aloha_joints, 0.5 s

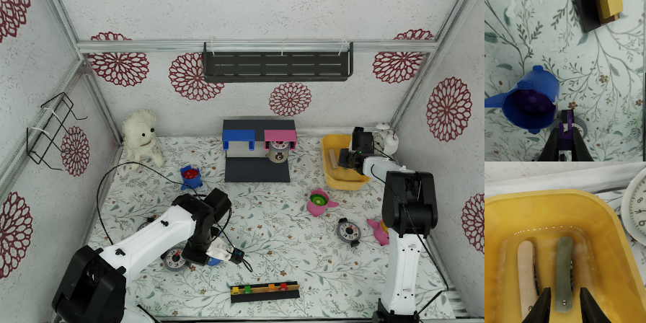R joints -4 132 93 -12 6 7, 587 -360 54, 68 -16 -71, -22 -97 1, 32. L joints -36 85 60 -67 -2 74, 194 165 103, -1 1 -100, -94 34 1, 11. Camera -124 62 897, 64 -1 -77, -2 -100 0
[-0.623, 1.487, 1.050, -1.164, -0.033, 1.286, 0.11, -0.074, 2.296, 1.629, -0.212, 0.104, 0.123, 0.34]

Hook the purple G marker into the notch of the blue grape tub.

[-0.598, 1.535, 1.015, -1.068, -0.034, 1.306, 0.00, -0.074, 2.296, 1.629, -0.212, 0.104, 0.123, 0.34]
